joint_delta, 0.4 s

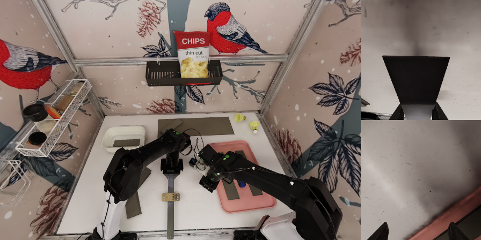R joints 42 85 57 -50 0 -15, 225 -111 80, 16 15 -98, 82 -57 5, 63. L joints -41 123 100 -82 7 -41, 253 62 64, -26 9 -96, 1 -100 -10, 27. Camera -62 18 811, 68 -1 -73, -2 -100 -1

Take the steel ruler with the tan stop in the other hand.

R658567550474473335499 L500500500500500500486
